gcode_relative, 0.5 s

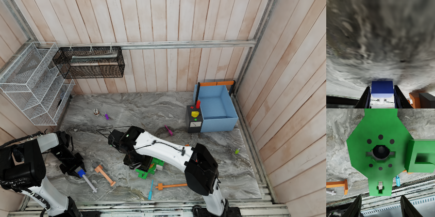R 184 19 142, 1 0 -100, -35 -94 -1, 59. L 208 335 16, -27 -28 -92, 72 -70 0, 33. Camera -115 -96 903, 63 1 -78, -2 -100 -3

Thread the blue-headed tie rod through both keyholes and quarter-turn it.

T1 G91 G1 X-1.0 Y-2.6 Z0.8 A0.0 B0.0 C0.0 S55.1
T2 G91 G1 X0.0 Y0.0 Z0.0 A0.0 B0.0 C0.0 S0.0
